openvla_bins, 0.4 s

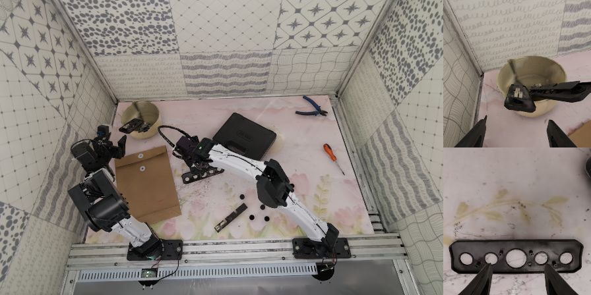R -81 82 1025, -6 24 97, 95 -28 13, 55. L -427 -44 994, 12 -69 71, 98 19 2, 64. Camera 977, -2 -51 -86

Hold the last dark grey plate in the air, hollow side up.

130 141 147 125 133 125 153 128 128 128 128 128 128 175
